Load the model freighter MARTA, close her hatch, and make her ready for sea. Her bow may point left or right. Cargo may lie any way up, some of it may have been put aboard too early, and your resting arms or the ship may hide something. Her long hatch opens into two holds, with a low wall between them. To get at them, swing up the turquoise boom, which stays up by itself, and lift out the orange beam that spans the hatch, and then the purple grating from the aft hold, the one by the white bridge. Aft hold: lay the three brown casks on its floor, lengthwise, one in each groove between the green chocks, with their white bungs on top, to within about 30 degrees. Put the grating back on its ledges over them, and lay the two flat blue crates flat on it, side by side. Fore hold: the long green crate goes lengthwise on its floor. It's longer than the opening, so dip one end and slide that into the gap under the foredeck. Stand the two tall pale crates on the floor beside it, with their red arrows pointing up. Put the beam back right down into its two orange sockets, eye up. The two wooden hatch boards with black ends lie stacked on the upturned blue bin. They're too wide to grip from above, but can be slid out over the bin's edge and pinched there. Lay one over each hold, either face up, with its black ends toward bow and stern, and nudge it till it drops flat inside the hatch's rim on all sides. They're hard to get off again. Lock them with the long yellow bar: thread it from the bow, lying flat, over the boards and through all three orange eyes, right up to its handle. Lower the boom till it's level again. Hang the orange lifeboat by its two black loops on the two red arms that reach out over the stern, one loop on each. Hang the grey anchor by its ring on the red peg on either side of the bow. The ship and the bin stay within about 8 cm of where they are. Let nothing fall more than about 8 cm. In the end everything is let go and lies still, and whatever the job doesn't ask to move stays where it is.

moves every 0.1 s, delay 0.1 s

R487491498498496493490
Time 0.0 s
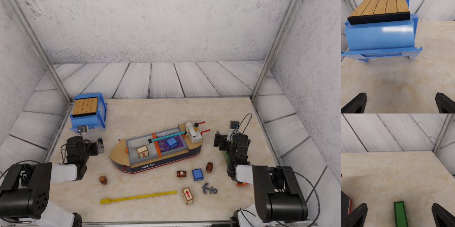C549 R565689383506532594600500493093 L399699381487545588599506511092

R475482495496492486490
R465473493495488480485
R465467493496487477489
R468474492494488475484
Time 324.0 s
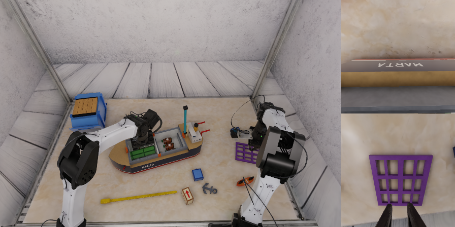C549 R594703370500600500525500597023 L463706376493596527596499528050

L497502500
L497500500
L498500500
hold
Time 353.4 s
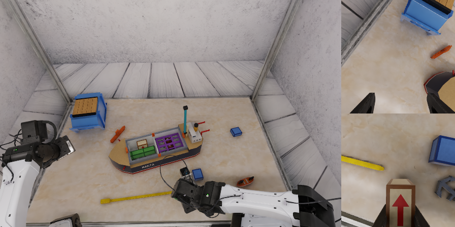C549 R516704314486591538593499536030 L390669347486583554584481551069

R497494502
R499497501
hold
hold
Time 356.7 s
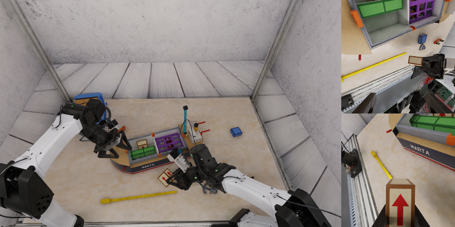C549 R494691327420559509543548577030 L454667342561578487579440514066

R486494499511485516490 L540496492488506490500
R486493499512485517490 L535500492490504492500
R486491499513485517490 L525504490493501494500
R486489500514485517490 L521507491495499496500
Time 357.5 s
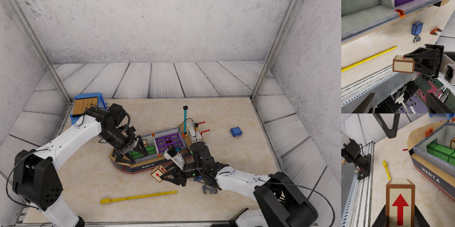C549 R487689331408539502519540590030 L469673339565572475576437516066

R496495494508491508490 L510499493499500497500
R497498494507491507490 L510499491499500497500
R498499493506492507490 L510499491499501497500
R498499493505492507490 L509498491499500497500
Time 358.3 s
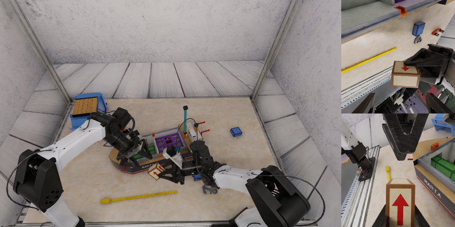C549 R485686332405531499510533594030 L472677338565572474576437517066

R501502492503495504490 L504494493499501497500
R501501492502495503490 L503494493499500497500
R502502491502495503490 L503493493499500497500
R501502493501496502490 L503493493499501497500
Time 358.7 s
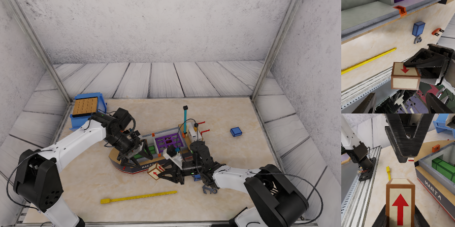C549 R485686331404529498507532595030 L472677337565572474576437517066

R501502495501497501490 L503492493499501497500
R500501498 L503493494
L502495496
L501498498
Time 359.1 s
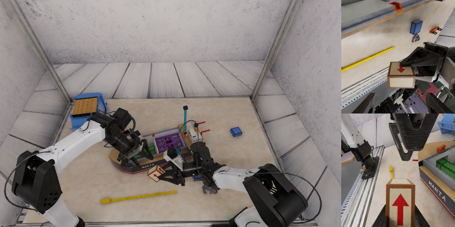C549 R485687330404528495504531595030 L473675336567570474574435516066

hold
hold
hold
L507506499500498501500
L514512498502497501500
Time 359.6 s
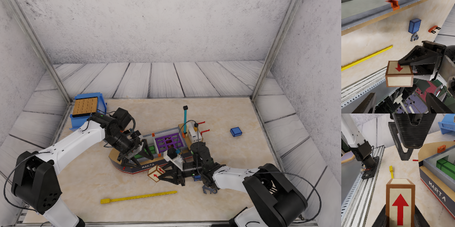C549 R485687330404528495504530595030 L473675336567569474574435517066

L513511499502497500500
L512510502503498500500
L510509505504498500500
L511511502504499500500
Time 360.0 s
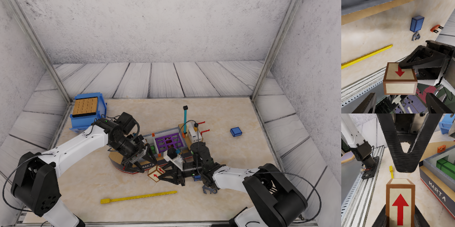C549 R485687330404528495504530595030 L477678333567569473574435519066

L508510502503499501500
L506507503504498501500
L505506505504498501500
L505508503503499502500
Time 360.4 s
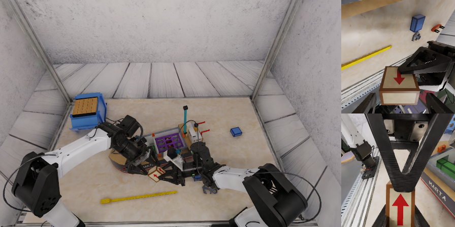C549 R485687330404528495504531595030 L480681331568568473574435519066

L505509503503499502500
L503508504503499502500
L502509504503499502500
L502508504503499502500
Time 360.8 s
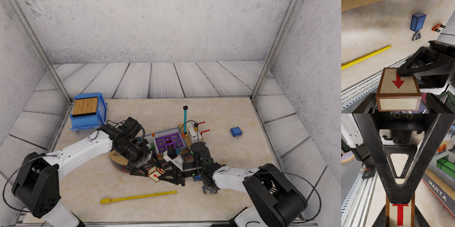C549 R485687330404528495504531595030 L481682331568568472573435519066

L501508504503500502500
L500507505503499502500
L499505506503499502500
L499505506503499502500
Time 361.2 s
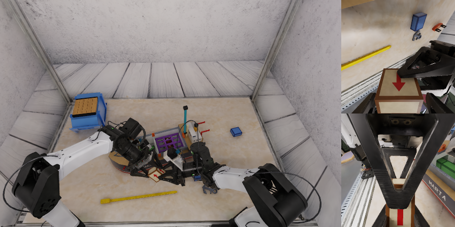C549 R485687330404528495504531595030 L482683330568568472573435519066

L499505506503499502474
L499505506503499502474
L499504505503499502487
L501502505502500501491
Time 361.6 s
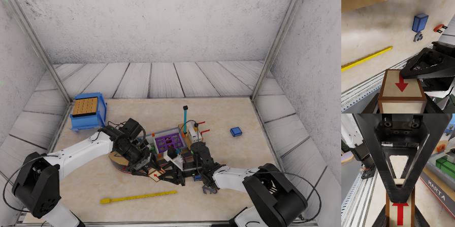C549 R485687330404528495504531595030 L481683330567569473574436518050

L501502505502500501491
L501502505502500501491
L501502505
L501502504
L501501504
L501501504
L501501504
L501501503
L500501503
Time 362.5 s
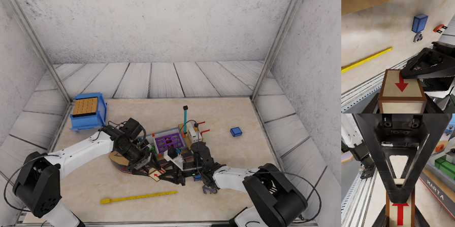C549 R486687330404529496505530595030 L482683331567569473574435518050

L500501502
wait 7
R500499499499500501514
R500499499499500501514
R500499499500499501510
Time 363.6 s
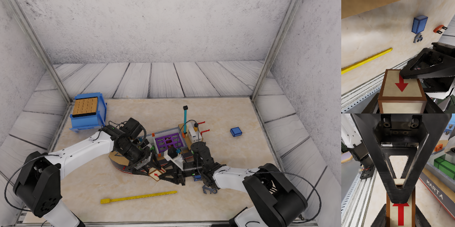C549 R486687331404529497507532595042 L482684332566571475575436516050

R500499498 L499498496
R500498497 L499497496
R500498498 L499498496
R505498497 L499498496
R511497496501498500500 L499498496
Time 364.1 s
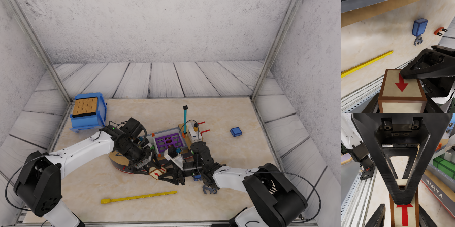C549 R486687331404529497507532594042 L482684332566571475575436517050

R515496495 L499498495
R519495495 L499498496
R520497495 L499499496
R521500495498498498500 L499499497
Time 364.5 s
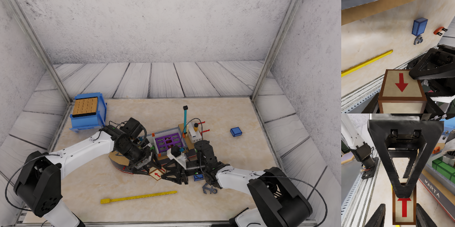C549 R490684331404527496505530595042 L482684332566571475575436517050

R521501495497498498500 L500499497
R521501495497499498500 L500498498
R520499497498500498500 L500498498
R520498498 L500498498
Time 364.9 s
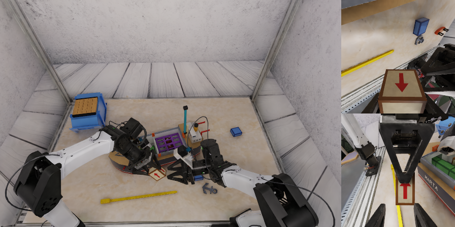C549 R496683330404526494503531595042 L481685332565571474576437517050

R521499499499500497500 L501498498
R521501498498501496500 L501498498
R526505505497504493500 L501498499
R531508510496508490500 L501498499
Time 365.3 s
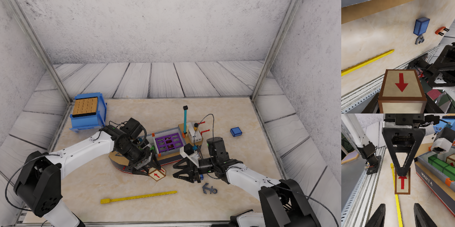C549 R501682331404527496504530595042 L481685332565571474576437517050

R536511519495512487500 L501498499
R537515521493513485500 L501498499
R534518519492513485500 L501498499
R535521519491514484500 L501498499
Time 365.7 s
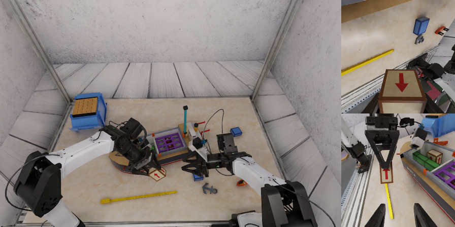C549 R511682340406534508519530594042 L482684331566571474575437517050

R537522519491514483500
R537520521491514483500
R538520522491514483500
R539520521490515483500
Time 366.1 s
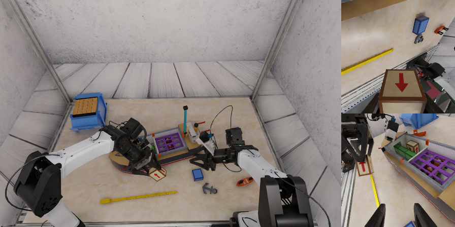C549 R521684349413545519535529589042 L482684331566570474575436518050

R539520520490515483500
R540520520490515483500
R541520521489515483500
R540519520489515484500
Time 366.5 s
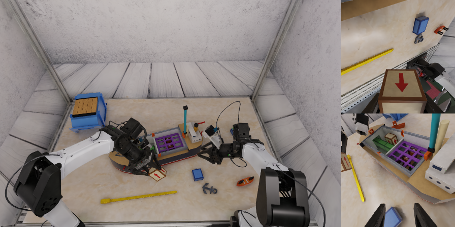C549 R531687358422556529551527582042 L482684331566570474575436518050

R541519520488515484507 L496493507502498505490
R542519520487516484507 L492486514502496511490
R542519519487516484500 L490482519504495515490
R543519519486516484507 L487489521503494520490
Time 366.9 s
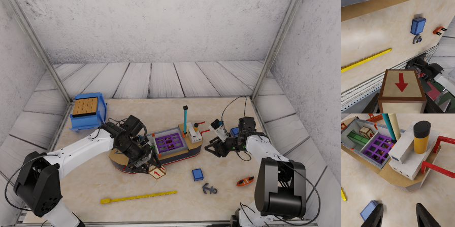C549 R542690368434566536564524573048 L482677334565573478576437515050

R544519518486516484507 L481502519500493524490
R544518517486516485500 L479510517498492526490
R545519516485516485508 L477513517499492526490
R545519516485517485507 L476513518500492526490
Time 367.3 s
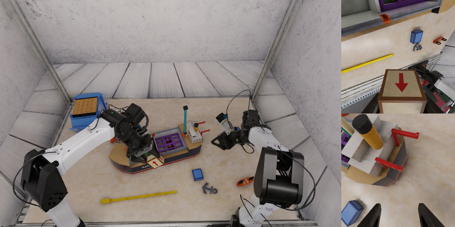C549 R552692377447575540575519563058 L479673341553583483585450517050

R544518515485516485500 L477513519501492526490
R544518514485516485507 L477515520501492526490
R546517514484516485507 L477516521502492526490
R545517513485516486500 L477517521502492525490
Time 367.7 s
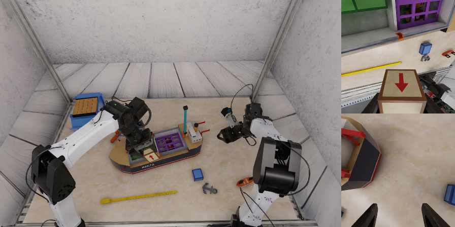C549 R563695386461583540584514552067 L475673347538592489591465521050

R546518513484516486508 L478520521503492525490
R543517510484515486508 L478521519503493525490
R540516509485513487500 L480521517503494523490
R534515502486512489500 L483519515502495520490
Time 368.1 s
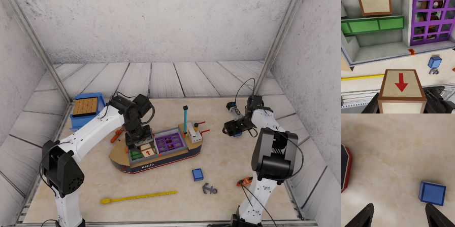C549 R573697396475589538591508541075 L472676353523597494595479525050

R531514498487510490500 L484518512502496518490
R527513494487509491500 L486517511502496516490
R525512494488508492500 L488516509502497515490
R522512493489508493500 L489515508501497513490
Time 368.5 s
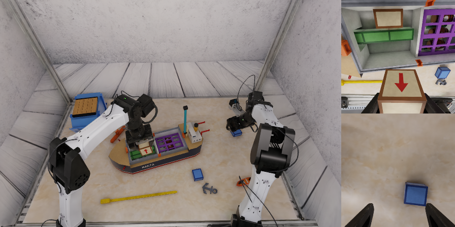C549 R579698400483592536594504535075 L469678356514599497596488526050

R520512492489507494500 L490514507501497512490
R519512491490507494500 L490514506501497511490
R519511491490506494500 L491514506501497511490
R519511491490506495500 L491513507501498511490
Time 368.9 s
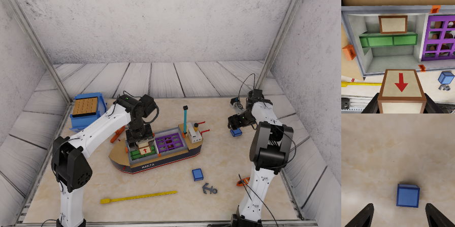C549 R581699402487593534595502532075 L468679357510600498596491527050

R518510491491506495500 L492513506501498511490
R515510488491505496500 L492512505500498510490
R513509486491505496500 L492511503500498509490
R512508487492504496500 L493510502500498508490
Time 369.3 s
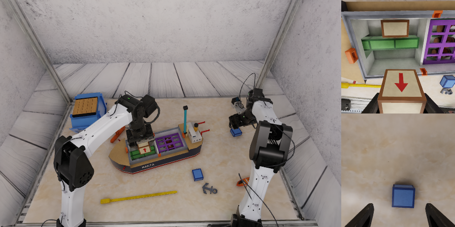C549 R583700403488594533595501530075 L468680359507600499596494527050

R511508487492504496500 L493510502500498508490
R511509487492503497500 L493511502500498508490
R509508489493503497500 L494509502500498507490
R506505492495502498500 L496506501500499504490
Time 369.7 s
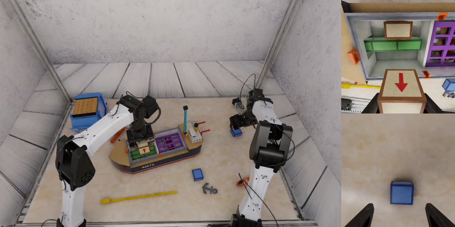C549 R585701401491595529596500528075 L467682359502600499596498529050

R503502495 L497502501
hold
hold
hold
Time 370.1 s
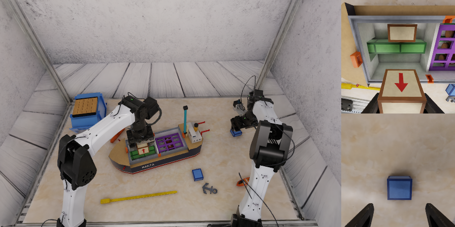C549 R586702399493596526596500527075 L467683359500600499596500529050

R499499502
R499499502
hold
hold
hold
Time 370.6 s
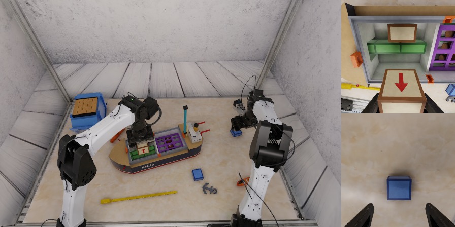C549 R586701400493596526596499527075 L466683359500600499596500529050

L502510501501500499490
L505520504503500498490
L504527501502500499490
L505525500503500498490
L507515501504500497490
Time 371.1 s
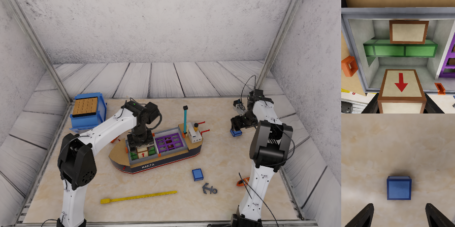C549 R586701400493596526596499527075 L465692358498600496596504529050

L508509501505500496490
L509503504506500496490
L508502504506500496490
L507504504505500496490
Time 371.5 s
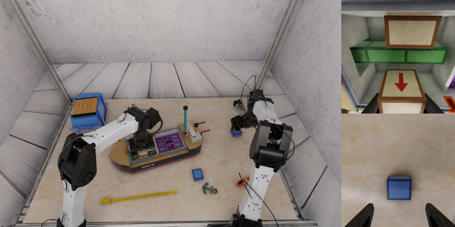C549 R586702400493596526596499527075 L466697357498600496596503529050

L505506504504500496490
L505503504504500497490
L504502503504500497490
L504502502503500497490
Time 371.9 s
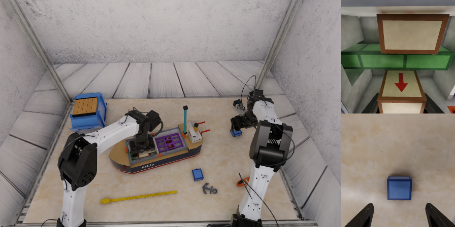C549 R586702400493596526596500527075 L467701357498600497596502529050

L503504501503500498490
L503503500
L502504499
L502505497
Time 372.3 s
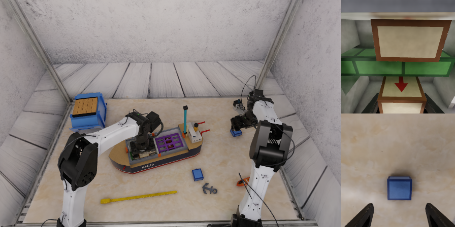C549 R586702400493596526596500527075 L467703358499600500596502529050

L502503496
L502500495499500498490
L502501495
L502501495
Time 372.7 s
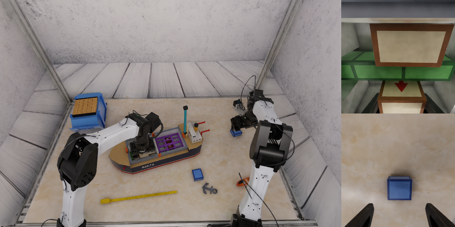C549 R586702400493596526596500527075 L466704359499600501596501529050

L502501495
L502501495
L502501495
L502501495
L502501495
L501501495
L501501495
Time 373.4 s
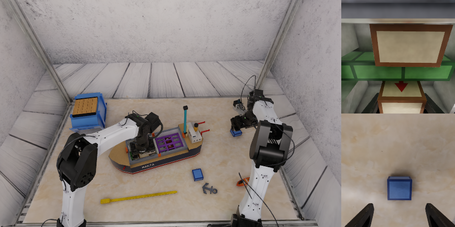C549 R586702400493596526596500527075 L466704359499600502596500529050

L501501495
L501500495
L501500495
L501500495
L501500495
L501500495498500500521
L501501495498500500521
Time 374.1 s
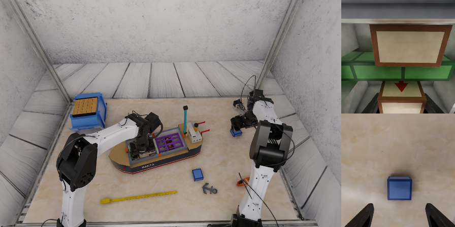C549 R586702400493596526596500527075 L467704359500600502596500529054

L500501495498500500516
L497501494498500502500
L497501494498500502500
L496501494497500502500
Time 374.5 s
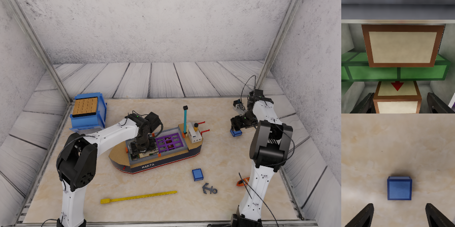C549 R586702400493596526596500527075 L468704359501600502596498529069

R500512504501500500500 L496496494497500502500
R500522507502501500500 L495491495497500502500
R500522506 L495491495497500502500
R499527503 L495484496497500502500
R499524502499501500500 L496480498
R498523501 L496477500
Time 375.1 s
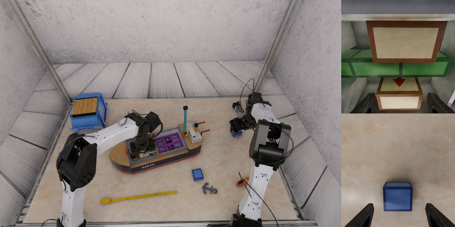C549 R586708401493596527596500526075 L467701358501600499596500529069

R499519500 L497478502
R499514498 L497479505
R499509499 L498481507504500501500
R498508498 L498481509504500501500
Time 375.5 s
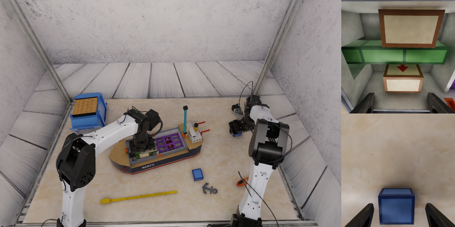C549 R586712402493596527597500526075 L467698356500600495595502530069

R498509497 L499481510505501500500
R498510496 L500480511506501500500
R497510496 L500481513507501500500
R497509496 L501483517509501500500
